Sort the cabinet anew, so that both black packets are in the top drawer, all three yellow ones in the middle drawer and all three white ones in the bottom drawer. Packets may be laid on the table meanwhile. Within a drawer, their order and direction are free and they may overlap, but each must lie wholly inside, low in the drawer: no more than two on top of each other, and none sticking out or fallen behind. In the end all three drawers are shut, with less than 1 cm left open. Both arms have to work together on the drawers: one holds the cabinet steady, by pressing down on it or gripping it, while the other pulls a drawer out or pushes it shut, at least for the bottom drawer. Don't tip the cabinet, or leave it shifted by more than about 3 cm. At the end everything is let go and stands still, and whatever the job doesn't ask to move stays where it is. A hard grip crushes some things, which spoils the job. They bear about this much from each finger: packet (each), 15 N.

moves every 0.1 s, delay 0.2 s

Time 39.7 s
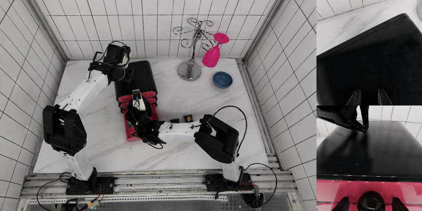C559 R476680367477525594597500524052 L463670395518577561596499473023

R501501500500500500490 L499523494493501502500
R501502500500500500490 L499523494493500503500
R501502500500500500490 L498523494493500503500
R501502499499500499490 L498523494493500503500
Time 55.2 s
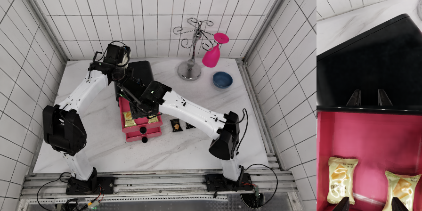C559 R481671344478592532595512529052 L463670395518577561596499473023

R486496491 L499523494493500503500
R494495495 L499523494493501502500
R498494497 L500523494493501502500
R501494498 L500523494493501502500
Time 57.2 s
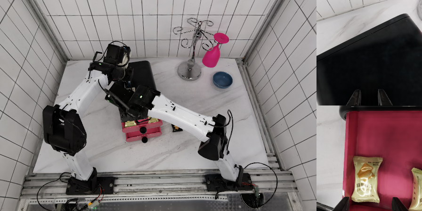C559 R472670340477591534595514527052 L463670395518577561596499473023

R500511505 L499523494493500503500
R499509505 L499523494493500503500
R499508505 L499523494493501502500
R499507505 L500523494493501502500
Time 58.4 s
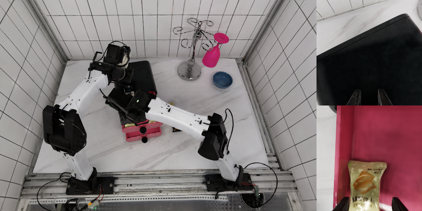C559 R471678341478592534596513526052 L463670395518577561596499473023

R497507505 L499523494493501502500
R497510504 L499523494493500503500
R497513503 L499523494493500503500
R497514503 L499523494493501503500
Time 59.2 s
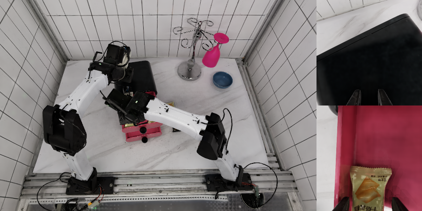C559 R469681342478591534596513526052 L463670395518577561596499473023

R510504502503504493500 L499523494493500503500
R508502501502503495500 L499523494493500503500
R506502501501502496500 L500523494493501502500
R503502501 L500523494493501502500
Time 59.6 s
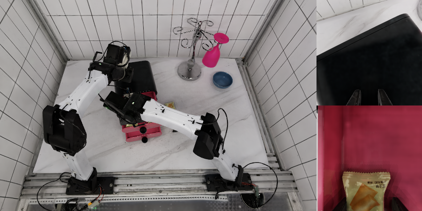C559 R471683344485591538597507523052 L463670395518577561596499473023

R502502500 L499523494493501502500
R502502499 L499523494493501502500
R502502499 L499523494493500503500
R501502499 L499523494493500503500
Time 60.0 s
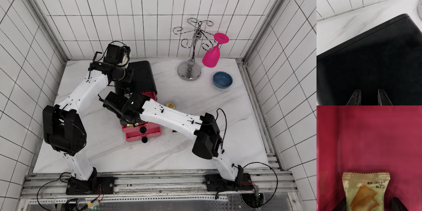C559 R472683344487591538598505522052 L463670395518577561596499473023

R501502500 L499523494493500503500
L499523494493501502500
L500523494493501502500
L500523494493501502500
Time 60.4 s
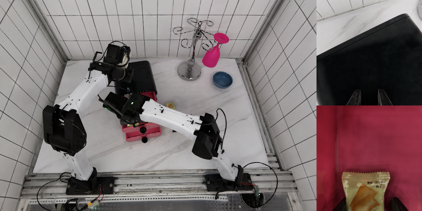C559 R472684344488592539598504521052 L463670395518577561596499473023

R500501500500500500495 L499523494493501502500
R500501500500500500495 L499523494493500503500
R500501500500500500495 L499523494493500503500
R500501500500500500495 L499523494493500503500
R500501500500500500495 L499523494493501502500
R500501500500500500495 L500523494493501502500
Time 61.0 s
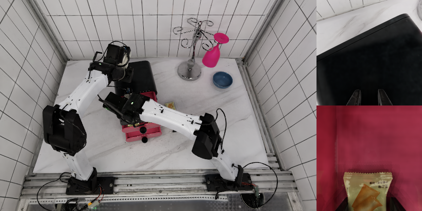C559 R472684344488592539598504521045 L463670395518577561596499473023

R500501500500500500495 L500523494493501502500
R500501500500500500495 L499523494493500503500
R500501500500500500495 L499523494493500503500
L499523494493500502500
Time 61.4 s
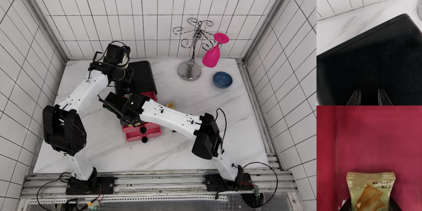C559 R472684344488592539598504521039 L463670395518577561596499473023

L500523494493501502500
L500523494493501502500
L499523494493501502500
L499523494493501503500
L499523494493500503500
L499523494493500503500
L499523494493501502500
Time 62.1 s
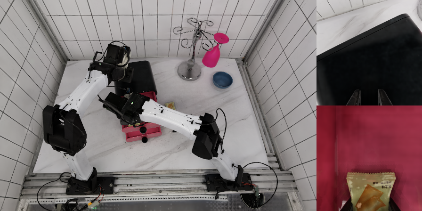C559 R472684344488591539598504521038 L463670395518577561596499473023

L499523494493501502500
L499523494493501502500
L499523494493500503500
L499523494493500503500
R507484500500500501500 L499523494493500503500
R513468501 L499523494493501502500
R528447503 L500523494493501502500
R541427504500500501500 L500523494493501502500
R563436502501500501500 L499523494493501502500
R582450499501500501500 L499523494493500503500
R593470493500499500500 L499523494493500503500
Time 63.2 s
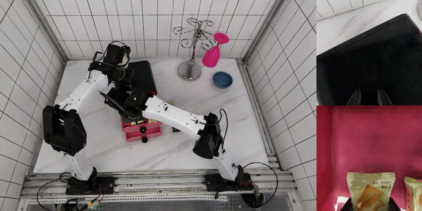C559 R479673345490592538598502521038 L463670395518577561596499473023

R586479495501498501500 L499523494493500503500
R569500494503497503500 L499523494493501502500
R558518490503496504500 L500523494493501502500
R538539485504496505500 L500523494493501502500
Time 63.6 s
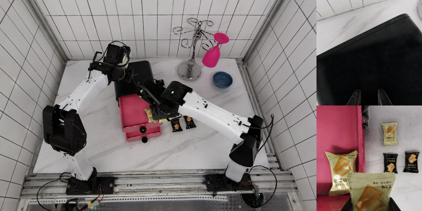C559 R509669342496593535598497518038 L463670395518577561596499473023

R520549485507497507500 L499523494493501502500
R506554487509497508500 L499523494493500503500
R499554489510498509500 L499523494493500503500
R494545494510499510500 L499523494493500503500
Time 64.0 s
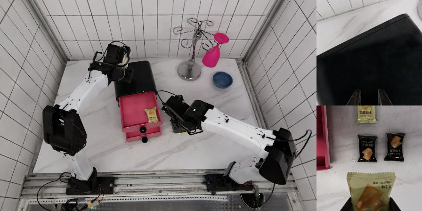C559 R529691333500595532598493521038 L463670395518577561596499473023

R491537499510501511500 L499523494493501502500
R487527504509502511500 L500523494493501502500
R486521506507502510500 L500523494493501502500
R485513509505502508500 L499523494493501502500
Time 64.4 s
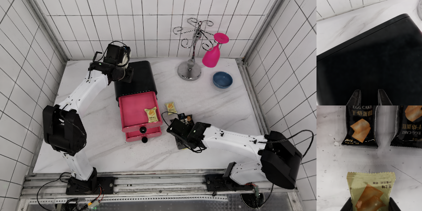C559 R533709326498594533597494523038 L463670395518577561596499473023

R487510509503502506500 L499523494493500503500
R488502508503501506500 L499523494493500503500
R490497507503501505500 L499523494493500503500
R492494506503501504500 L499523494493501502500
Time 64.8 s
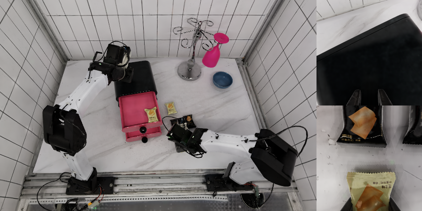C559 R532716326495594535598497522038 L463670395518577561596499473023

R493494505502500504500 L500523494493501502500
R494494504502500503500 L500523494493501502500
R494494504502500503500 L499523494493501503500
R495495503 L499523494493500503500
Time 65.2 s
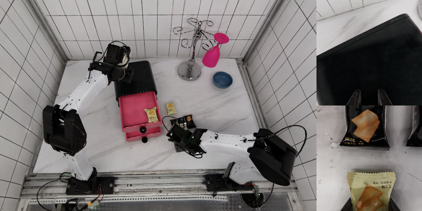C559 R531717327494593536598498521038 L463670395518577561596499473023

R496495503 L499523494493500503500
R496495502 L499523494493501502500
R497495502 L500523494493501502500
R497496502 L499523494493501502500
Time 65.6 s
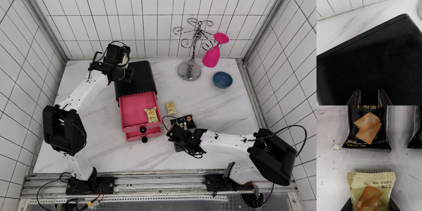C559 R530716327493593537598499521038 L463670395518577561596499473023

R498497502 L499523494493500503500
R498498501 L499523494493500503500
R498498501 L499523494493500503500
R498498501 L499523494493501502500
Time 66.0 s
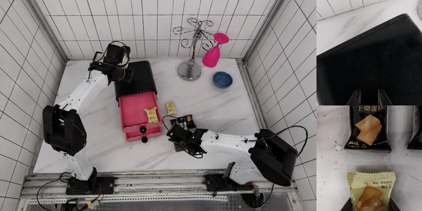C559 R530716327492592537598500521038 L463670395518577561596499473023

R498498501 L500523494493501502500
L500523494493501502500
L499523494493501502500
L499523494493500503500
L499523494493500503500
R500500500500500500515 L499523494493500503500
R500500500500500500515 L499523494493501502500
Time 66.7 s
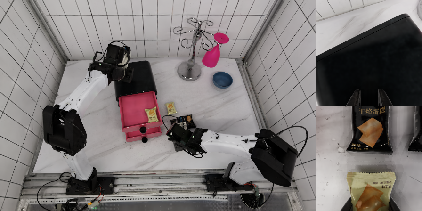C559 R529715328491592537598501521038 L463670395518577561596499473023

R501500500500500500509 L500523494493501502500
L500523494493501502500
R500484501 L499523494493501502500
R499468502 L499523494493500503500
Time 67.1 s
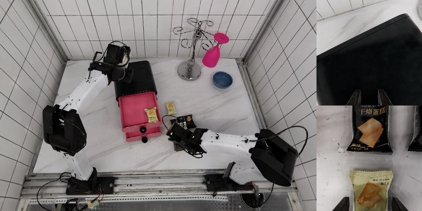C559 R529715328491592538598501521052 L463670395518577561596499473023

R495447510 L499523494493500503500
R495436515 L499523494493500503500
R497435519496500495500 L499523494493501502500
R501439519495500493500 L500523494493501502500
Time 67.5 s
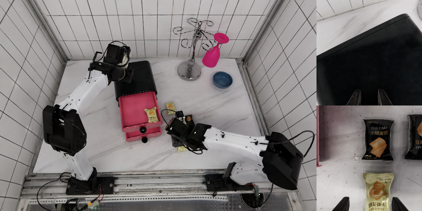C559 R523698332485590541597506521052 L463670395518577561596499473023

R500446518493499490500 L500523494493501502500
R497452516492498488500 L499523494493501502500
R481468510492500486500 L499523494493500503500
R467482504493501484500 L499523494493500503500
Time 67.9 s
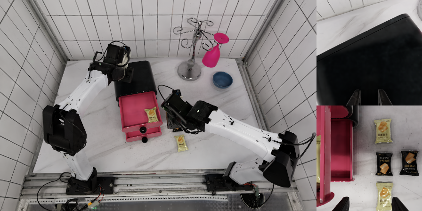C559 R517675340484589543598508520052 L463670395518577561596499473023

R462504496494503482500 L499523494493500503500
R461516490495504481500 L499523494493501502500
R473519491497506483500 L500523494493501502500
R480515496499507485500 L500523494493501502500
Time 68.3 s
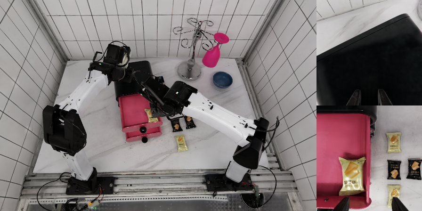C559 R499665342492591540598500522052 L463670395518577561596499473023

R492512498500507487500 L499523494493501502500
R497510500500506489500 L499523494493500503500
R505511499499504490500 L499523494493500503500
R508511500499503491500 L499523494493500503500
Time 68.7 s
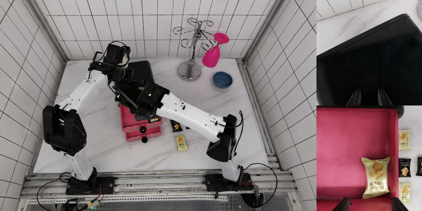C559 R490667341498591540598494518052 L463670395518577561596499473023

R509511501499502492500 L499523494493501502500
R507511501500501493500 L500523494493501502500
R505511502500501493500 L500523494493501502500
R505511502500501494500 L499523494493501502500
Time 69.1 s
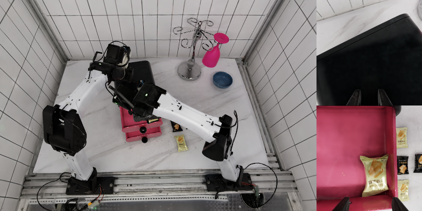C559 R491667340501592540598492516052 L463670395518577561596499473023

R504511502500500494500 L499523494493500503500
R502508501500500496500 L499523494493500503500
R502505500 L499523494493500503500
R502503499 L499523494493501502500
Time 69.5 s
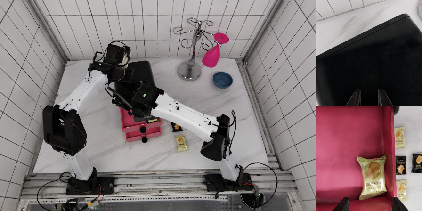C559 R491668341505591541598488515052 L463670395518577561596499473023

R501502499 L500523494493501502500
R501502499 L500523494493501502500
R501502500 L499523494493501502500
L499523494493500503500
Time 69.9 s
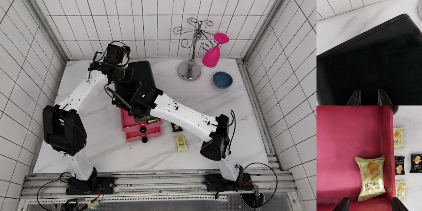C559 R492669341506591541598486515052 L463670395518577561596499473023

L499523494493500503500
L499523494493500503500
L500523494493501502500
R499502501 L500523494493501502500
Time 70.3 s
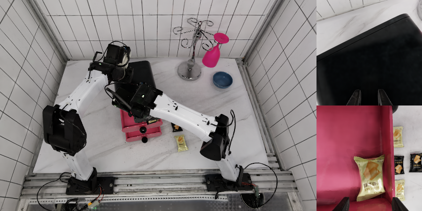C559 R492670341507591540598485515052 L463670395518577561596499473023

R499505502 L500523494493501502500
R499506503 L499523494493501502500
R498505504 L499523494493500503500
R497503505 L499523494493500503500
R498502505501500503500 L499523494493500503500
R498501506501500503500 L500523494493501502500
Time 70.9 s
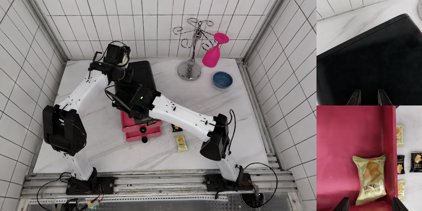C559 R492673341509591540597484515052 L463670395518577561596499473023

R499501506501500503500 L500523494493501502500
R498499506501500503500 L500523494493501502500
R499500506501500503500 L499523494493501502500
R499500507501500503500 L499523494493500503500
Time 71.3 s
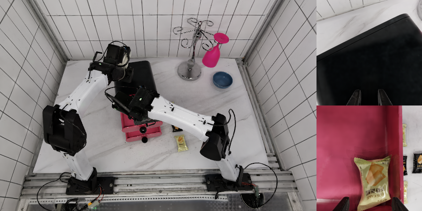C559 R492676341509591540597483515052 L463670395518577561596499473023

R500502507501500503500 L499523494493500503500
R500501508501500503500 L499523494493500503500
R500500508501500504500 L499523494493501502500
R500498508501500504500 L500523494493501502500
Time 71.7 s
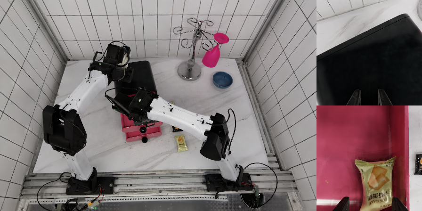C559 R491679342510591539597483515052 L463670395518577561596499473023

R501498507501500504500 L500523494493501502500
R502497507501500504500 L499523494493501502500
R502496506501500504500 L499523494493500503500
R500500500500500500500 L499523494493500503500
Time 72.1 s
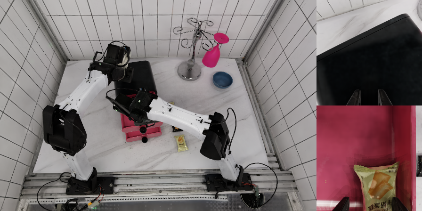C559 R491682343510591540597483515052 L463670395518577561596499473023

R500500500 L499523494493500503500
L499523494493501502500
R501499502 L500523494493501502500
R500500502499499503500 L500523494493501502500
R499501503499498507500 L499523494493501502500
R498502503499497510500 L499523494493500503500
R496502501497496512500 L499523494493500503500
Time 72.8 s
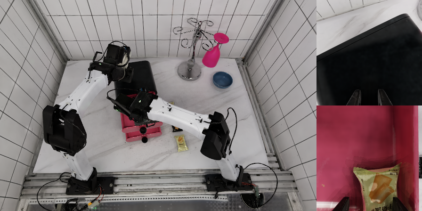C559 R491682344509591541597484515052 L463670395518577561596499473023

R495503501496495513500 L499523494493500503500
R493504502495495514500 L499523494493501502500
R493504501495496512500 L500523494493501502500
R492504500495497509500 L500523494493501502500
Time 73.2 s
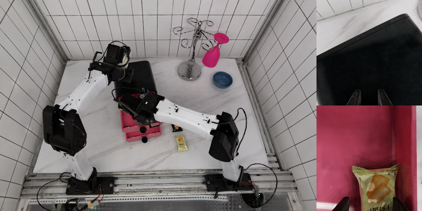C559 R492682345499591542598492518052 L463670395518577561596499473023

R493499498496497506500 L499523494493501502500
R495499496496498504500 L499523494493500503500
R496499496497498504500 L499523494493500503500
R497499496497498504500 L499523494493500503500
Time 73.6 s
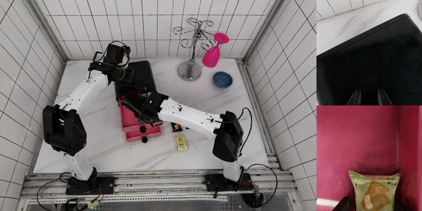C559 R491684345496592540598496519052 L463670395518577561596499473023

R498499497497498503500 L499523494493501502500
R499499498498499502500 L500523494493501502500
R500498499 L500523494493501502500
R500498499 L499523494493501502500
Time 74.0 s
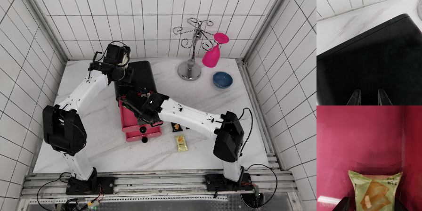C559 R490684345493592538598499520052 L463670395518577561596499473023

R500498499 L499523494493500503500
R501498500 L499523494493500503500
R501498500 L499523494493500503500
R501498500 L499523494493501502500
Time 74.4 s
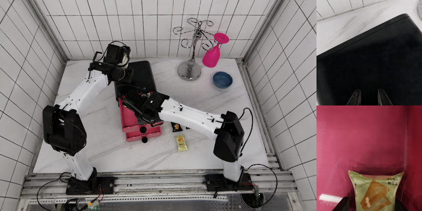C559 R490684344492593537598500521052 L463670395518577561596499473023

R501498501 L500523494493501502500
R501498501 L500523494493501502500
R501498500 L499523494493501502500
R501498501 L499523494493500503500
R501498501 L499523494493500503500
R501498501 L499523494493500503500
R501498501 L499523494493501502500
R501498501 L500523494493501502500
R501498501 L500523494493501502500
L499523494493500502500
L499523494493500503500
R500499501501500500495 L499523494493500503500
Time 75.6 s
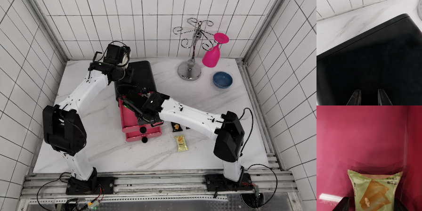C559 R490684344492593536598500521052 L463670395518577561596499473023

R500499501501500500495 L499523494493501502500
R500499501501500500495 L500523494493501502500
R499499501501500500495 L500523494493501502500
R499499501501500500495 L499523494493500503500
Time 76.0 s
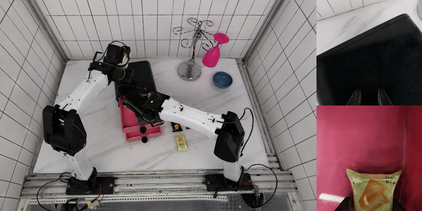C559 R490684344492593536598500521047 L463670395518577561596499473023

R499500501500500500495 L499523494493500503500
R499500501500500500495 L499523494493500503500
R499500501500500500495 L499523494493501502500
R499500501500500500495 L500523494493501502500
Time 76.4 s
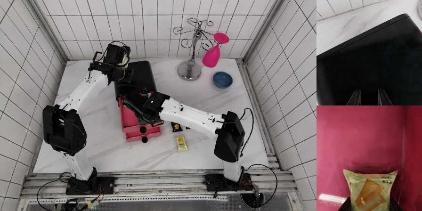C559 R491684344492593537598500521041 L463670395518577561596499473023

L500523494493501502500
L499523494493501502500
L499523494493500503500
L499523494493500503500
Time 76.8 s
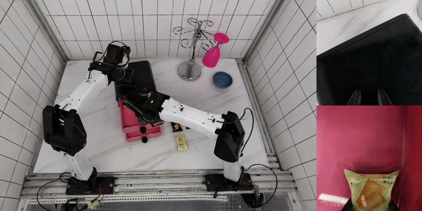C559 R490684344492593537598500521037 L463670395518577561596499473023

L499523494493500503500
L499523494493501502500
L500523494493501502500
L500523494493501502500
L499523494493501502500
L499523494493500503500
L499523494493500503500
L499523494493500503500
R500485500 L499523494493501502500
R500469500 L500523494493501502500
R511452500 L500523494493501502500
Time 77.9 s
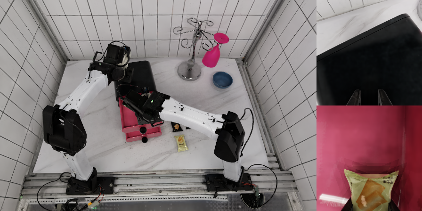C559 R490683344492593537598500521037 L463670395518577561596499473023

R525448497 L499523494493501502500
R554471492497499495500 L499523494493500503500
R574488489497499496500 L499523494493500503500
R584505484498498497500 L499523494493500503500
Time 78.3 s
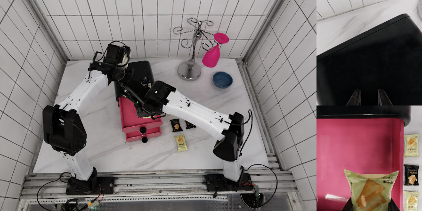C559 R491668346489591539598503520037 L463670395518577561596499473023

R576512485 L499523494493501502500
R556530485502496504500 L500523494493501502500
R542546486503495505500 L500523494493501502500
R533557486503495505500 L499523494493501502500
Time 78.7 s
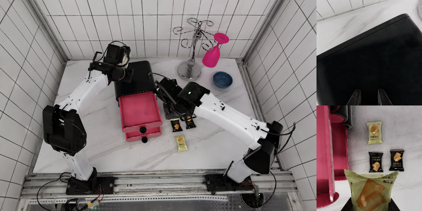C559 R521670343497593537598497518037 L463670395518577561596499473023

R528558488504496507500 L499523494493500503500
R525555491506496508500 L499523494493500503500
R523552492507496508500 L499523494493500503500
R516547494506496508500 L500523494493501502500
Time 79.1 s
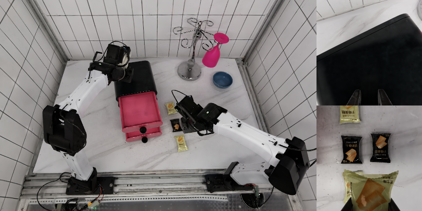C559 R541692336498593536598495519037 L463670395518577561596499473023

R509544496504496508500 L500523494493501502500
R500537498502497507500 L500523494493501502500
R495533499501497506500 L499523494493501502500
R491524500501497506500 L499523494493500503500
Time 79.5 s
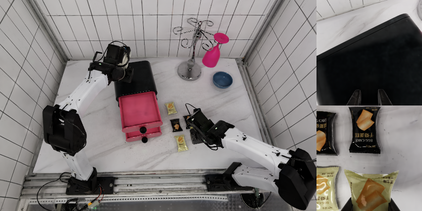C559 R549708332497593537598496519037 L463670395518577561596499473023

R491521499500498505500 L499523494493500503500
R493513499500498505500 L499523494493500503500
R493508499500498504500 L499523494493501502500
R495506498499498504500 L500523494493501502500
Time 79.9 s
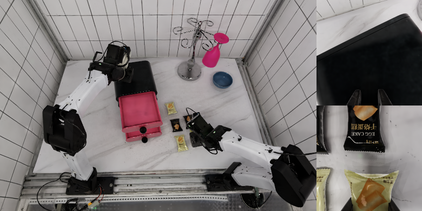C559 R549713332495592538598497520037 L463670395518577561596499473023

R496506496499499503500 L500523494493501502500
R497506496499499503500 L499523494493501502500
R497506495498499502500 L499523494493500503500
R498505495 L499523494493500503500
